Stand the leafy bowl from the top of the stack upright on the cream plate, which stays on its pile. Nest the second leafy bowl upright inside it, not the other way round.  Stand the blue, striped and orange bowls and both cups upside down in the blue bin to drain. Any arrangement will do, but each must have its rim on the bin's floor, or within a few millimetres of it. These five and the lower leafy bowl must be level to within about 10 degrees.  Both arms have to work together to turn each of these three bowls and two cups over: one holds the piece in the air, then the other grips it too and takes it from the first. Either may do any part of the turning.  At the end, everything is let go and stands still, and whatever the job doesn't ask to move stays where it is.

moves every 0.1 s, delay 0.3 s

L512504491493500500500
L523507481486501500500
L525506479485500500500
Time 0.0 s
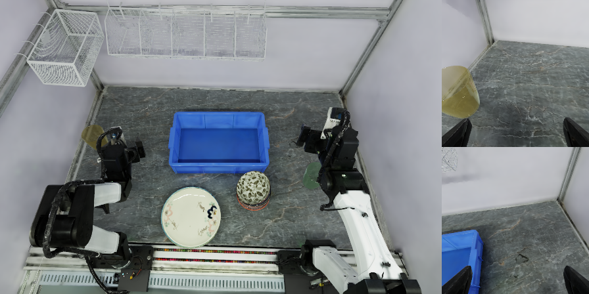C560 R577666366507541591599511488094 L411705377475535590597506524094

L526499478487500500460
L526498479488499500460
L531492479488499500460
L520490486493498501473
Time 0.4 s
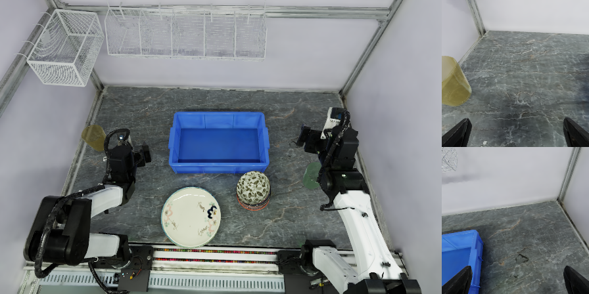C560 R577666366507541591599511488094 L419706372480544587598508519085

L519488487494498501483
L521489486493498501500
L531484485494500501500
L524481490497499500500
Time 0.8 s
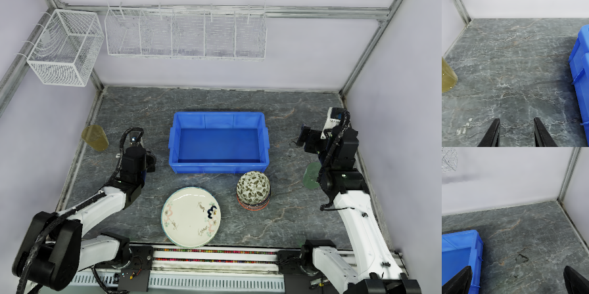C560 R577666366507541591599511488094 L430706366484553583599510513031

L521483489496499500500
L523485486495499501500
L532483485494501501500
L523484489496500501500
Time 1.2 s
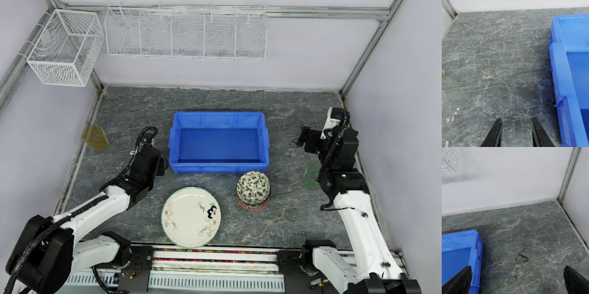C560 R577666366507541591599511488094 L440703362489558580599510507029

L521487489495499501500
L522491486494499502500
L532489484493502502500
L523489488495500502500
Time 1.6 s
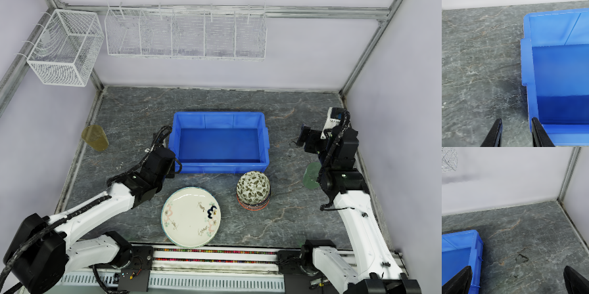C560 R577666366507541591599511488094 L451699357494563577600509500029

L521489489495500502500
L523491487494500503500
L532489485493502502500
L524489489496501502500
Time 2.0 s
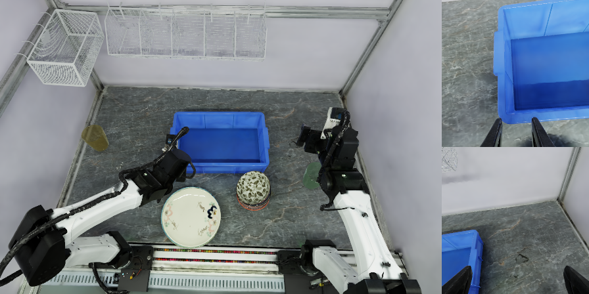C560 R577666366507541591599511488094 L462698352499569573599508493029

L522491488495501502500
L524492486494502503500
L534491484493504503500
L526492487494503502500
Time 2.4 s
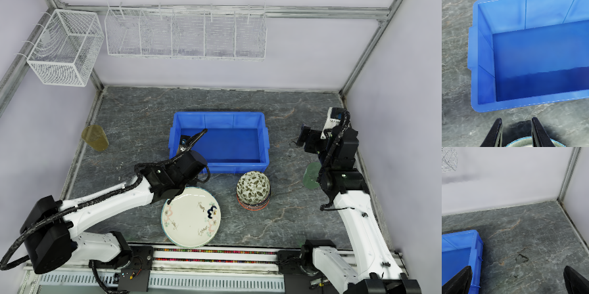C560 R577666366507541591599511488094 L473696348503573568599507488029

L525494485493503502500
L526495483492503502500
L536493481491505502500
L528495484492504502500
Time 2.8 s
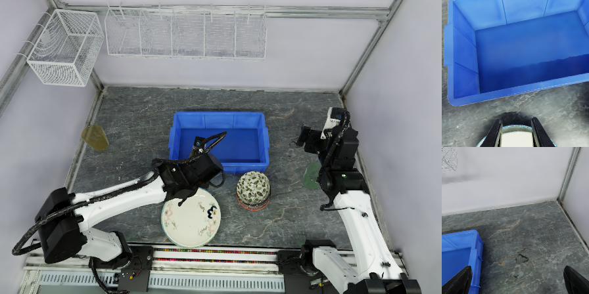C560 R577666366507541591599511488094 L483694344506577563598507482029

L526496483492504502500
L526497482491504503500
L534495479490505503500
L527496483492504502500
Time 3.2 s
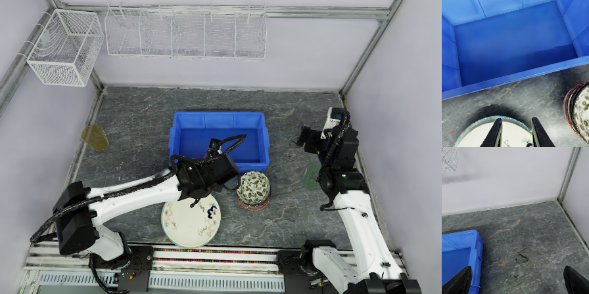C560 R577666366507541591599511488094 L495692339510581557597505476029

L524497482492504503500
L525498481491505504500
L534497479490506504500
L526499481492505503500
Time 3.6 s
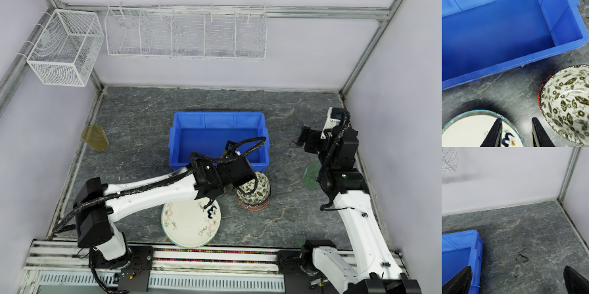C560 R577666366507541591599511488094 L505691335513585551595503470029

L523500480492505504500
L523500480491505505500
L531498480491505504500
L524500481492505504500
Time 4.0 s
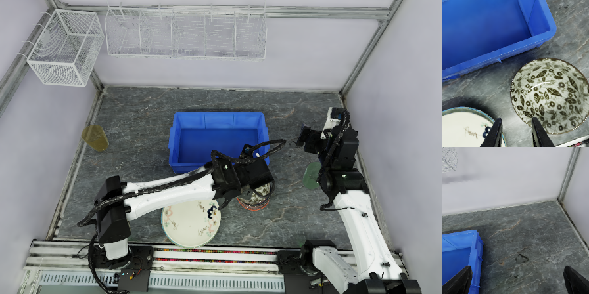C560 R577666366507541591599511488094 L517691329516589543593501464029

L516502483494504504500
L512502488495503504500
L513500491497502502500
L513500492497502502500
